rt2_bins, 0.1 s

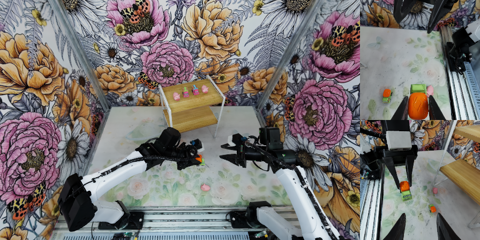R 207 -149 289, 29 86 -41, 96 -28 8, 44. L 195 -43 241, 4 -85 -52, -100 -6 3, 24. Camera -126 42 893, 64 -1 -77, -1 -100 1

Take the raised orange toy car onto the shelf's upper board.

0 126 129 127 128 127 130 130 128 127 129 128 128 125 200
